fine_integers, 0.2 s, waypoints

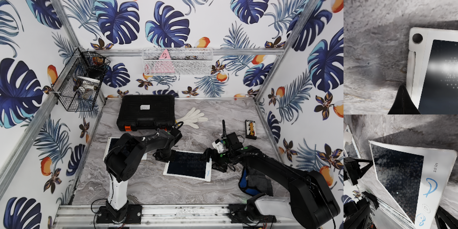R 216 -114 89, 11 65 -76, -19 -73 -65, 90. L 262 100 13, 0 4 -100, -21 -98 -4, 0. Camera -121 60 897, 63 0 -77, 0 -100 -1
21557,-11413,8913,-24105,2838,-451,9013,26194,10026,1316,-30828,3267,102,0

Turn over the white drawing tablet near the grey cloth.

22067,-11023,12641,-21021,1474,-1375,6978,24655,10311,-787,-30869,3240,1234,0
